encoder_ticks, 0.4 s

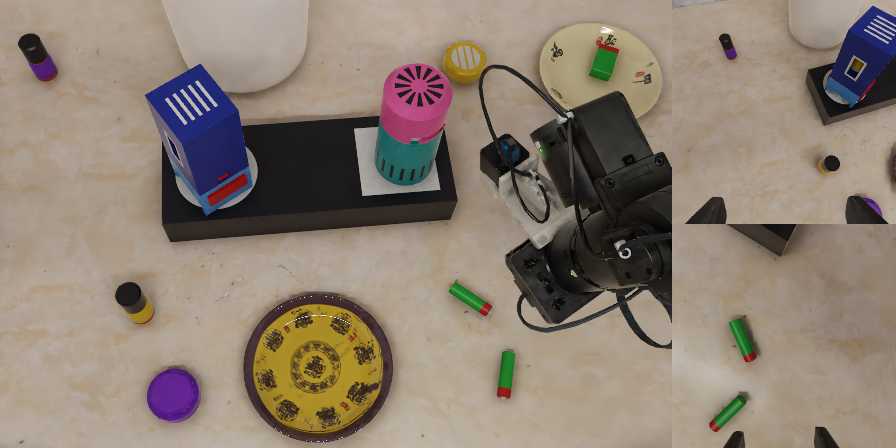R joints 25 73 55 -56 4 -10, 238 -203 137, 27 7 -96, 55 -83 10, 37. L joints 0 39 58 -62 8 8, 199 281 274, 73 -15 -67, -20 -98 0, 62. Camera 3 -2 745, 41 -2 -91, -1 -100 2
2338,2876,2669,1409,2089,1937,37,2046,2489,2710,1342,2144,2135,62

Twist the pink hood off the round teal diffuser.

2365,3032,2706,1422,2058,1836,34,2046,2489,2710,1342,2144,2135,62
